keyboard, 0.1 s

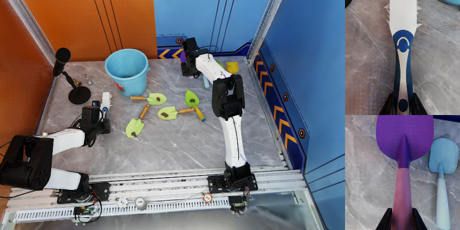R 95 778 749, -2 86 50, 99 -6 14, 21. L -329 849 482, -3 77 64, 100 -1 6, 22. Camera 878, 0 85 53, 100 0 0

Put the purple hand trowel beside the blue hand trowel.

R> f6 x21 L> f1 x22
